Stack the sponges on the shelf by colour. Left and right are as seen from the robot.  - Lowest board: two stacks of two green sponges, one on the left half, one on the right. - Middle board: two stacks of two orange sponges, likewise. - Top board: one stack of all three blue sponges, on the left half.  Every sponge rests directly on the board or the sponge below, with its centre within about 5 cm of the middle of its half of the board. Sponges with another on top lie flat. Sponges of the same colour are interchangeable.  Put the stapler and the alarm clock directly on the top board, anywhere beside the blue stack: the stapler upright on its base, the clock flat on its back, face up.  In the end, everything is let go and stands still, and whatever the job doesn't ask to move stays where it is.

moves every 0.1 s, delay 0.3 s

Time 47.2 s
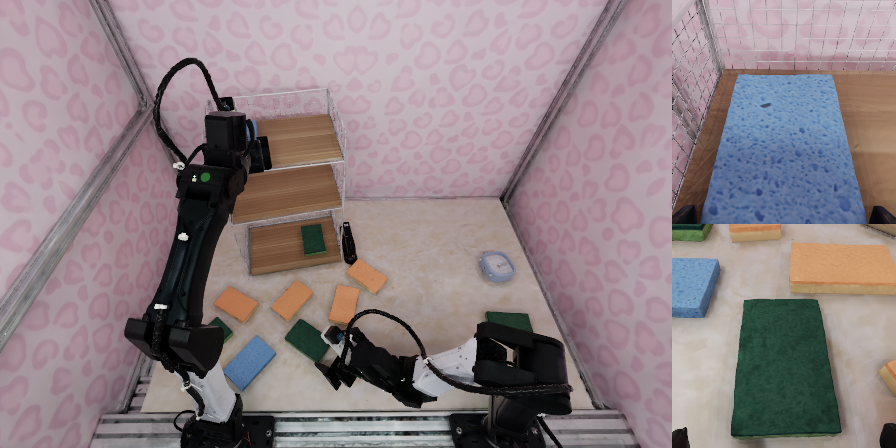C550 R493710326430550552558496581092 L444614405482538591598499520084

R491512503501499503500 L506506464493503499500
R492506504502499504500 L504521462490506500500
R494502504502499505500 L503533462487509499500
R497504503501499503500 L503537465487510499500
R499503501 L502539469487512499500
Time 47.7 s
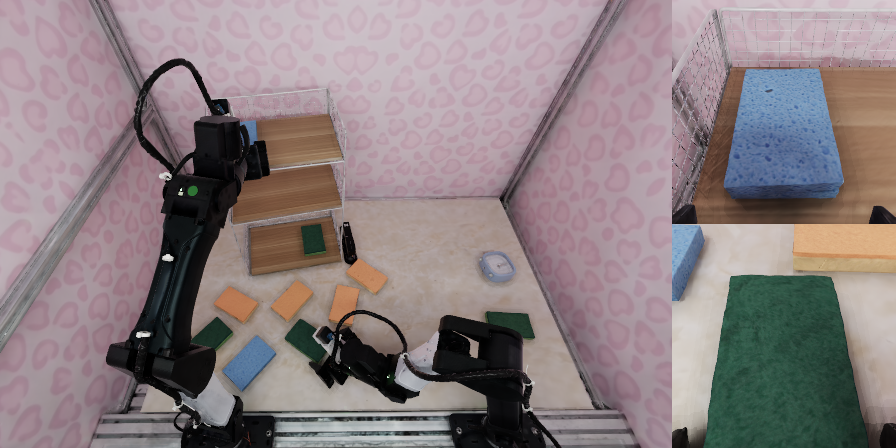C550 R489719329431552550557496582092 L446610394485536592599499516084

R500503500 L499542472487513500500
R501504500 L498544472487514500500
R501504499 L501533481490512500500
R502504499 L501532482490512501507
R502504499 L499534481491513501506
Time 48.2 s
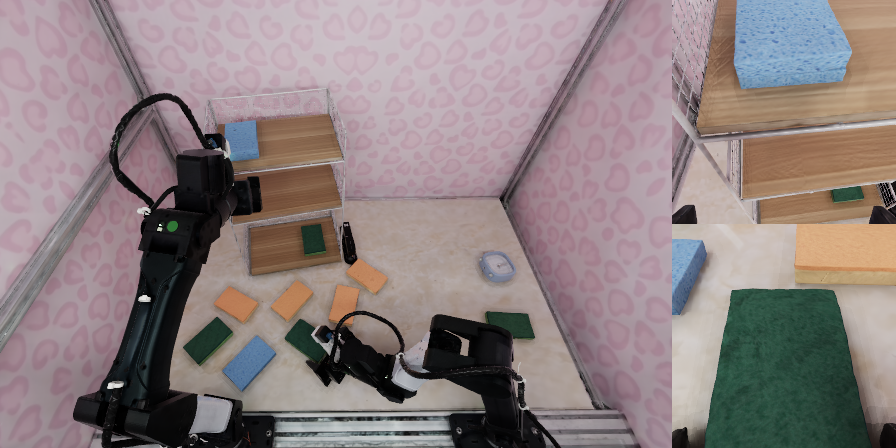C550 R487719330429548551557497582092 L444621379495547588600499506084

R502504499 L495543477489514501500
R502504499 L498533482491512500500
R503504499 L499529483492513500500
R503504499 L497532482492514500500
R503503499 L492541477490515501500
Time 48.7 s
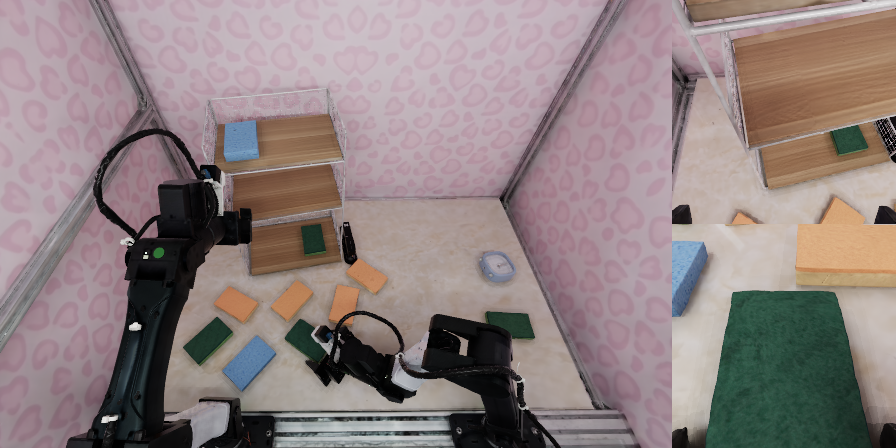C550 R487719330428548551557497582092 L440634369504556583600500495089

R503504499 L497533482492513500500
R503503499500500498460 L499532482492514500500
R503503499500500499460 L497534480492515500500
R503503499500500499460 L491540476490515500500
R502503499500501499460 L497533480491513499500
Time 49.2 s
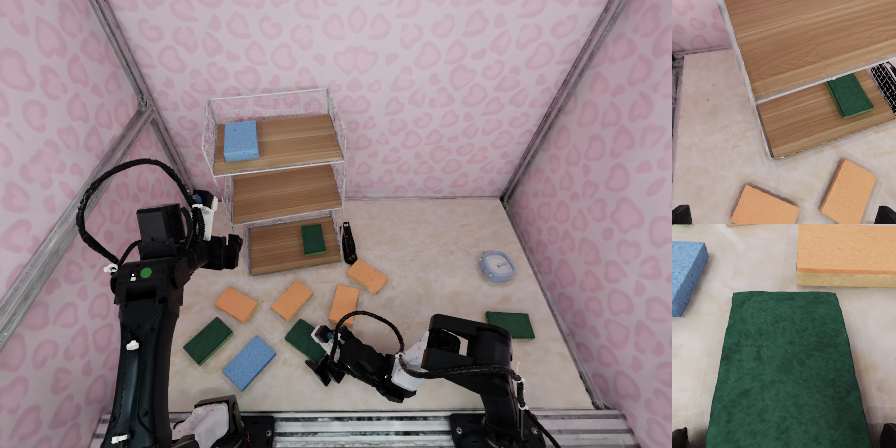C550 R487719330428548551556497582083 L435644362511561578599501485089

R502502499500501499460 L499532480492515499500
R502502499499501499460 L498533478492515499500
R502502499 L492539473491515499500
R502502499 L498532479492513498500
R502500499 L499532478493514497500
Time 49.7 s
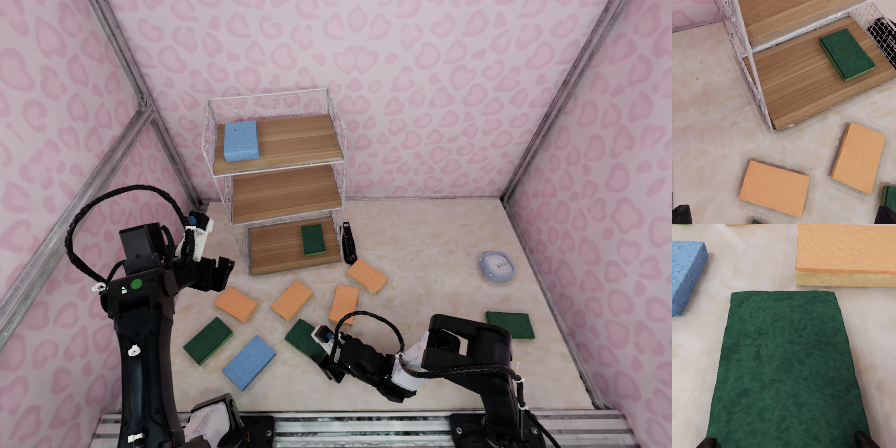C550 R487720330428548551556497583057 L429655355517566573597503475089

R502499499 L498533477493515497500
R502497500 L492538473492515497500
R502497500 L499532479492513496500
R502494500 L501532480492514495500
R502491499 L500533478493514495500
